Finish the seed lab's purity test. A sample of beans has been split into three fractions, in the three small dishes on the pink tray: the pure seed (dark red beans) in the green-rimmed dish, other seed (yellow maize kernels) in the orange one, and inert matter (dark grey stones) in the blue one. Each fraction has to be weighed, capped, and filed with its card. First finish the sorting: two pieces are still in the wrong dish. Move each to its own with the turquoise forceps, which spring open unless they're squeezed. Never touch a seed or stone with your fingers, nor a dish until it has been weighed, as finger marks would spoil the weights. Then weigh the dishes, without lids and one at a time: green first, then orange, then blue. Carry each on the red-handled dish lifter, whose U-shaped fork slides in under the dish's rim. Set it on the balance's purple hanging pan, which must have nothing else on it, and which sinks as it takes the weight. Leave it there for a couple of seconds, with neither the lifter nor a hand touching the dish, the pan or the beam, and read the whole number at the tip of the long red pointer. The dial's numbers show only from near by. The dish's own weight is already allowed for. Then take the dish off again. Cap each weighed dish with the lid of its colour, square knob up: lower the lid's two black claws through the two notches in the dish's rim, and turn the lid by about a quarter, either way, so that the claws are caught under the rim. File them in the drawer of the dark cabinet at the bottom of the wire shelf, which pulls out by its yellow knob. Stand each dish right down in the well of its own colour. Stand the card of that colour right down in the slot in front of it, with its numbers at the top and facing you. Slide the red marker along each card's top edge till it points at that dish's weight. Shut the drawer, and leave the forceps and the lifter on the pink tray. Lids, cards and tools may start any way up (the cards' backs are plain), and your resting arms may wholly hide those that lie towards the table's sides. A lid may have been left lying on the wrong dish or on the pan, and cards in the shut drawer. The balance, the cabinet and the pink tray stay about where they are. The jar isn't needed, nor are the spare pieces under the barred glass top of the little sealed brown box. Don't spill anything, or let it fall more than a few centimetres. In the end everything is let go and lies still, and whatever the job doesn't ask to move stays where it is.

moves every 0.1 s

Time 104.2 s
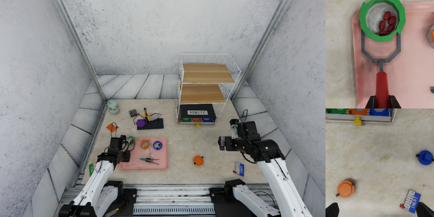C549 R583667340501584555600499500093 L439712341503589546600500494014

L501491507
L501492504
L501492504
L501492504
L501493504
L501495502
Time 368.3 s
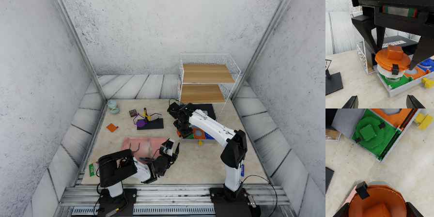C549 R528685366507598519551513415064 L515688352544503590590503456056

L504493503502500497500
L502495502
hold
hold
hold
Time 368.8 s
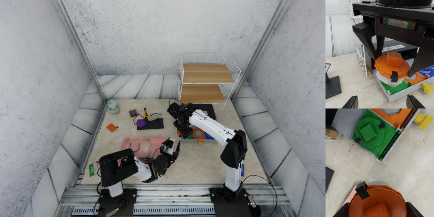C549 R528685366507598519551513415064 L516686352544501590590502456056

hold
hold
L503499504500502501500
L506496508500503501500
L507497511
L508500510
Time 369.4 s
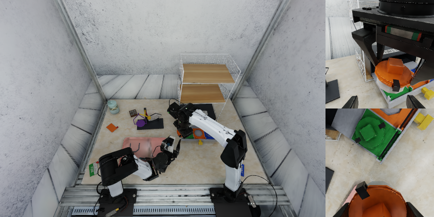C549 R528685366507598519551513415064 L517684355545499589589501455056

L507504507499502502500
L505506504498501503500
L504505505498501502500
L503504506
L502504509
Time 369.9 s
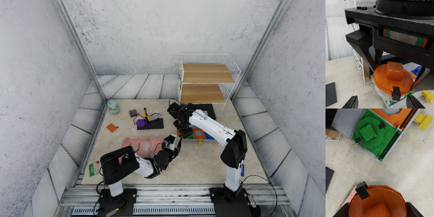C549 R528685366507598519551513415064 L519684358546500589589501454056

L502505507
L502504504
L502504501
L501503500
L501504500
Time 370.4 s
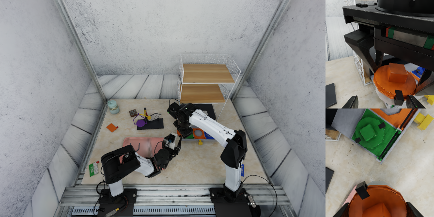C549 R528685366507598519551513415064 L519684359546500589589502454056

L500503500
L500503501
hold
hold
hold
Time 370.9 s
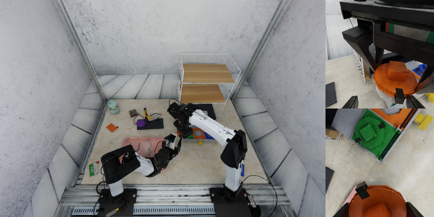C549 R528685366507598519551513415064 L519685359547502588588502453056

hold
R500500500499486497490
R500500500499473495490
R500500500498461492490
R500500500498455491490
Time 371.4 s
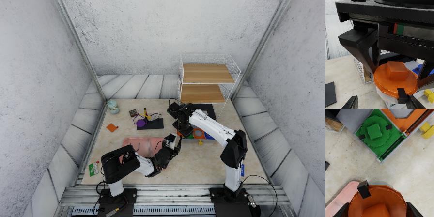C549 R528685366507598519569509428064 L519685359547502588588502453056

R500500500497452490490
R500500500497451490490
R500500500497450490490
R500500500497450490490
R500500499497449490490
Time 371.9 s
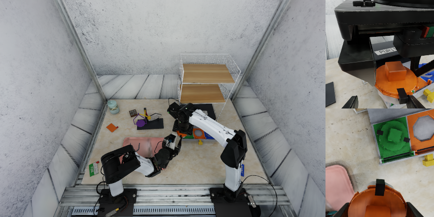C549 R528685366507598519597498477064 L520685359547502588588502453056

R501500500497449490490
R500500500497449490490
R500500499497449490490
R500500499497449490490
R500500499497449490490
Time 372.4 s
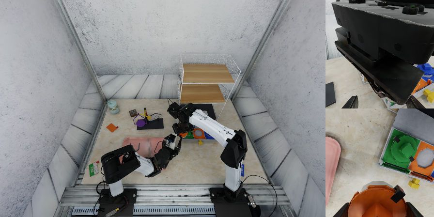C549 R528685366506598520592487536064 L520685359547502588588502453056

R500500499498463493490
R500500499499477495490
R500500499499488498490
R500500499500493499490
R500500499500496499490
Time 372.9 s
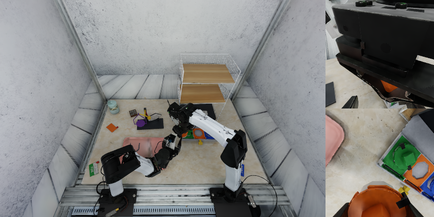C549 R528685365506598520580483557064 L520685359547502588588502453056

hold
hold
hold
L494499489
L488499478
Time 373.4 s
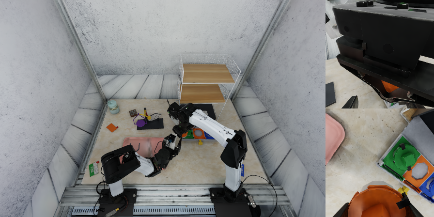C549 R528685365506598520579483559064 L519686359547502588588502453057

L475499469498499501500
L465497465497498501500
R507483495500504501490 L462493474494497500500
R513466491501507501490 L463499483492497501500
R528467487502518503490 L466507489489497504500
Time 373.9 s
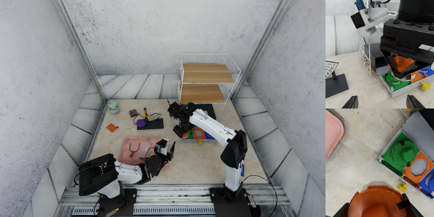C549 R529682364508598518580483557064 L507680349545503589589498455057

R541474485504528505490 L468515491488498507500
R554495489504539506490 L471518492487499508500
R556513497504547506490 L471521493487499509500
R547527513506553508490 L472522493486499509500
R539533525508556509490 L473524491485500510500
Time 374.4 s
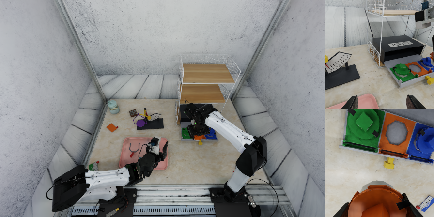C549 R551685360513598514598485511064 L497679347542514590591494459057

R531534537511556510490 L474523491485500509500
R527532545513556509490 L475520491485500509500
R518532553512552508490 L475517492484500508500
R513535558510548507490 L475512492484500507500
R505533551509536506490 L473510492483500506500
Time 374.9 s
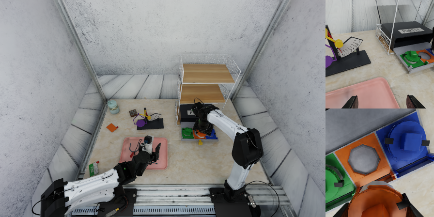C549 R563700375516598512586492449064 L486681346537529588593493463057

R499524546511526505490 L472511490482500506500
R495516532512516505490 L469513489481499507500
R495514524511510504490 L468513488480499507500
R497510516508506503490 L463513487477499507500
R498507510505504501490 L461512485476498507500
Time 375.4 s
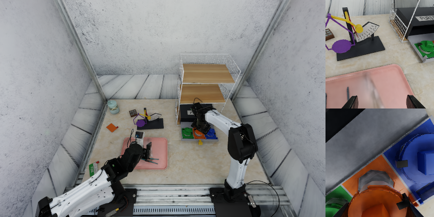C549 R563707382514597518577500436064 L472680346528548583596491472057

R499502509504503501490 L457512482473498507500
R499502507503503500490 L456513480471499507500
R500502505502502500490 L454513479470499508500
R501502504 L457515476470500508500
R501502503 L459515474470502507500
